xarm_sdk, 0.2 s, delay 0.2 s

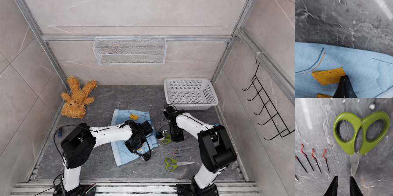R 270 -233 51, 4 -18 -98, 100 6 3, 21. L 229 13 26, 10 3 -99, -63 78 -4, 0. Camera -120 -49 883, 65 -1 -76, -1 -100 1
right.set_servo_cartesian([270.1, -232.7, 50.6, 178.2, 10.3, 93.1])
right.set_gripper_position(194)
left.set_servo_cartesian([228.7, 12.6, 25.9, -177.8, 5.4, -141.0])
left.set_gripper_position(0)

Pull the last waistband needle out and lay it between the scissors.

right.set_servo_cartesian([328.8, -189.2, 56.1, 177.6, -2.8, 95.7])
right.set_gripper_position(202)
left.set_servo_cartesian([230.7, 13.5, 7.9, -178.6, 6.0, -141.6])
